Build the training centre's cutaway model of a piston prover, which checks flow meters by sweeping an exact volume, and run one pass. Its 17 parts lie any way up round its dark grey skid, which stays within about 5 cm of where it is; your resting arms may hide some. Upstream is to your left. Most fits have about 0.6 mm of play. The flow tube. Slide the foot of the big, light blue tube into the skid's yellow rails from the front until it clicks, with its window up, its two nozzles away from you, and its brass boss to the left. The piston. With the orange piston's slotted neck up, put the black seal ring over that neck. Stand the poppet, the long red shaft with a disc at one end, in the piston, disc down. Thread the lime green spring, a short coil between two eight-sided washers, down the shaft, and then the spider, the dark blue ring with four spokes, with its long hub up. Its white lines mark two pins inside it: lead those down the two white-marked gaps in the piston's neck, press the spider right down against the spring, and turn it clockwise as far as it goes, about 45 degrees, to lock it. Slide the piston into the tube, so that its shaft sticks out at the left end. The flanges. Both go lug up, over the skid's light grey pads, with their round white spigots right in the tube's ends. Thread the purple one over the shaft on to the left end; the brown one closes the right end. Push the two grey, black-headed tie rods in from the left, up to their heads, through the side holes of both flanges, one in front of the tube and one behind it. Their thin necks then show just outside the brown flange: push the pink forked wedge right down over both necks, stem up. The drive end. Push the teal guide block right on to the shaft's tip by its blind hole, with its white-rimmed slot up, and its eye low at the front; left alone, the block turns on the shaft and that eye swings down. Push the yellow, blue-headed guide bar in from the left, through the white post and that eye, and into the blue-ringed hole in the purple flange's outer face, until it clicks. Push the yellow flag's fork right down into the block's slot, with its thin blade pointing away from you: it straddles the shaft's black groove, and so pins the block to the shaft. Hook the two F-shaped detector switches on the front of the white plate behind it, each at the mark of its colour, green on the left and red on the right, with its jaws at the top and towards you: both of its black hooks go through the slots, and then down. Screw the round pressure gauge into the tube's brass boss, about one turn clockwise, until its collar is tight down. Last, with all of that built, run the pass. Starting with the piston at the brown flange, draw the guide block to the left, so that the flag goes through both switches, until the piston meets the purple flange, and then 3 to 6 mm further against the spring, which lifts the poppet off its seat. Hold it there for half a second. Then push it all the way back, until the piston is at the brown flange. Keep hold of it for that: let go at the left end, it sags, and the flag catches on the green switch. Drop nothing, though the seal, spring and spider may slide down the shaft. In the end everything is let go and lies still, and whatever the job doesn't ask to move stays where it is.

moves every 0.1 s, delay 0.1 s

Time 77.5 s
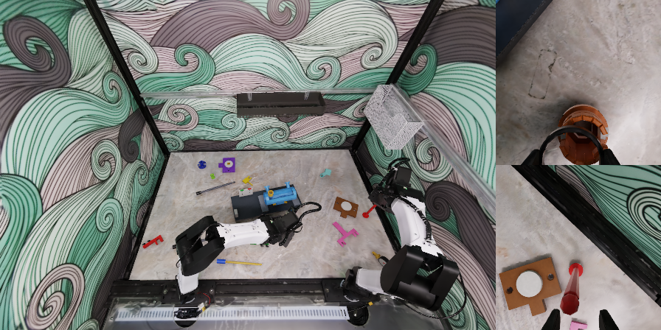C551 R632685351536586536570500428029 L533714333529588537578500438048

L511492502503500497500
L511492502503500497500
L510492503502499497500
L508492504502499497500
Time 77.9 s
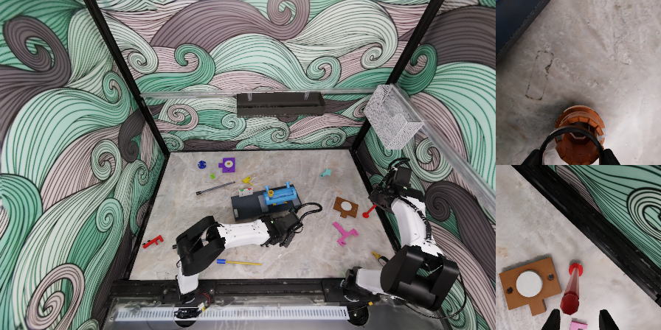C551 R632685351536586536570500428029 L534714332530588538578500437048

L505494503502499498500
L502497502
hold
hold
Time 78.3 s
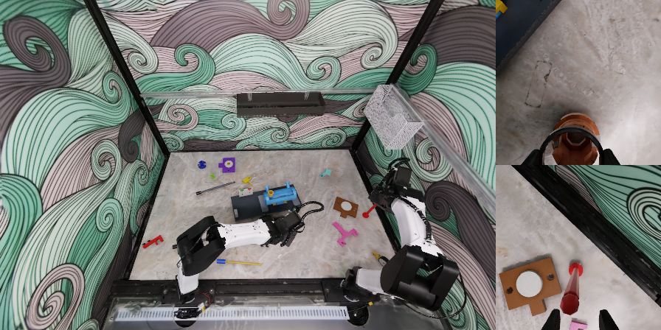C551 R632685351536586536570500428029 L536712333532586540578500437048

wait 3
L500503499
L500506498
L500509497500499499500
L499508498
L497508498
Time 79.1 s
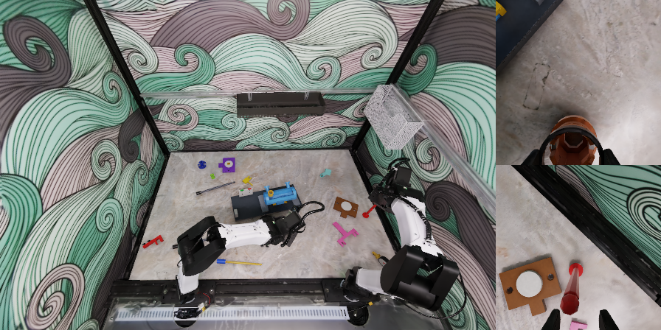C551 R632685351536586536570500428029 L537712333533586540578499438048

L495508498
L495509498
L494509498
L495507498
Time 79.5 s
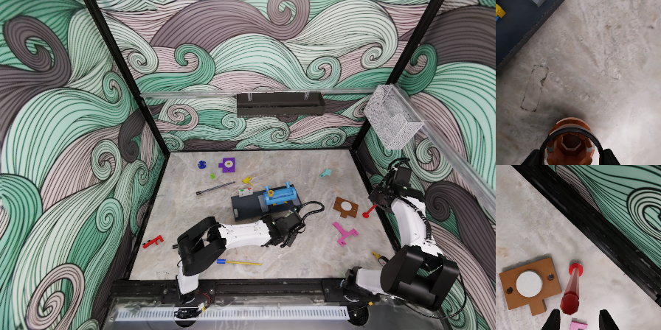C551 R632685351536586536570500428029 L537713333533585541579499438048

L497504499
L499502499
hold
hold
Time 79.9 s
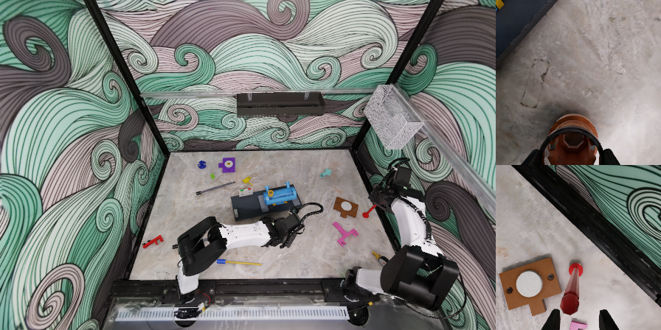C551 R632685351536586536570500428029 L536714333532586540579499438048

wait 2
L500503502
L500506503
L499509503
L499510501
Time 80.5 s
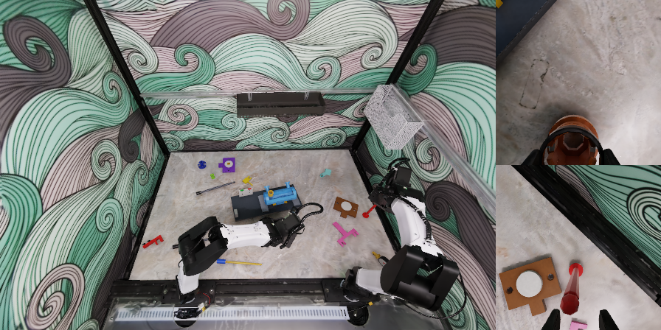C551 R632685351536586536570500428029 L536715333533585540579499439048

L499511500
L501510500
L501506501
L501505501
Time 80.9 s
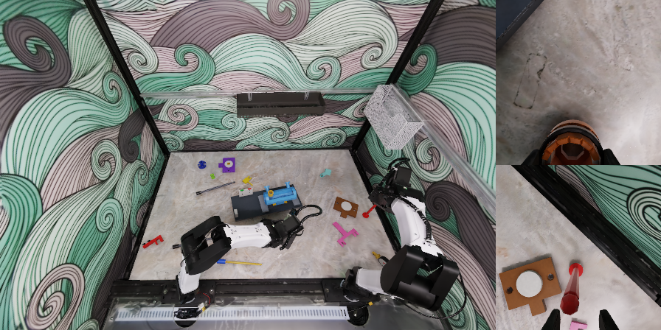C551 R632685351536586536570500428029 L536719333532586540579500439048

L501505501
L502504500
L501503500
L501502500
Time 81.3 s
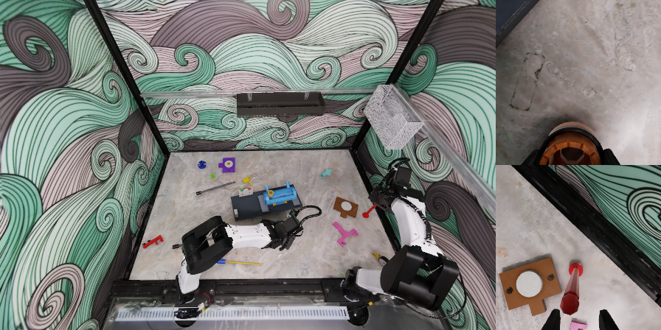C551 R632685351536586536570500428029 L536720333532586540579499439048

L500503500
L500503500
L499503500
L499503499
